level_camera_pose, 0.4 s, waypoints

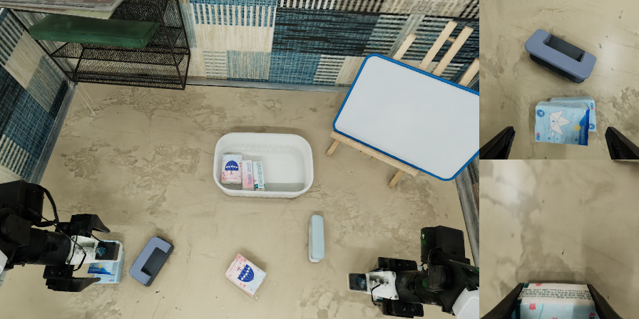R 300 738 33, -25 97 5, 8 -3 100, 63. L -300 665 93, 37 93 4, -6 7 -100, 91. Camera 762, -1 91 42, 100 1 0
R575684258475597505508497600063 L425666273537593504494507400091

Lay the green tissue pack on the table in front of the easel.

R574685258474597503509499600022 L425666273537593504494506400092
